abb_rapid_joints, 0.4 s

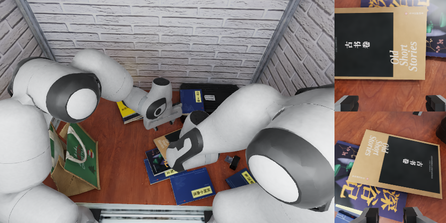R joints 2 -7 33 -171 20 174 22, 302 -139 122, 15 7 -99, 63 -77 4, 26. L joints -21 27 -15 -124 3 147 159, 441 -38 92, -9 -5 -100, -47 88 0, 75. Camera -115 -40 891, 63 -1 -78, 1 -100 3
T_ROB_R: MoveAbsJ [2.1,-7.0,32.8,-171.2,19.5,174.1,21.5], vmax, fine, tool0;
T_ROB_R: g_MoveTo 26.2;
T_ROB_L: MoveAbsJ [-21.2,26.9,-15.4,-123.6,3.2,146.9,159.1], vmax, fine, tool0;
T_ROB_L: g_MoveTo 75.2;

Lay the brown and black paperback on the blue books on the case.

T_ROB_R: MoveAbsJ [12.0,-0.9,18.9,-170.6,-2.2,179.1,45.5], vmax, fine, tool0;
T_ROB_R: g_MoveTo 25.8;
T_ROB_L: MoveAbsJ [-21.2,27.0,-15.3,-123.4,3.2,146.8,159.1], vmax, fine, tool0;
T_ROB_L: g_MoveTo 77.4;
